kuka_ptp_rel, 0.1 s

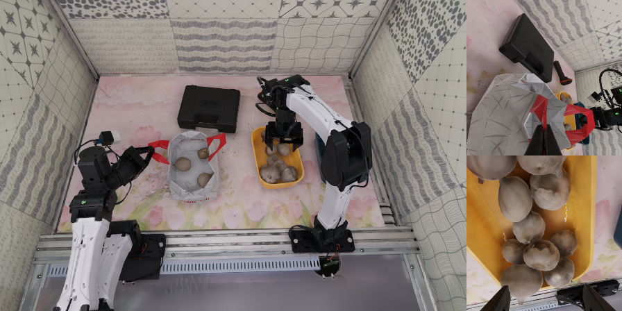R joints 24 106 94 -88 2 32, 279 -187 138, -15 -10 -98, -13 -98 12, 68. L joints 3 29 30 -28 30 -47, 229 229 217, 79 -48 -37, 4 -57 82, 4. Camera -188 4 925, 49 -3 -87, -3 -100 1

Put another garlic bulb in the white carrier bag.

R: PTP_REL {A1 -0.37, A2 0.61, A3 0.44, A4 -0.39, A5 -0.34, A6 -0.28}
R: GRIP(69.7)
L: GRIP(0.2)
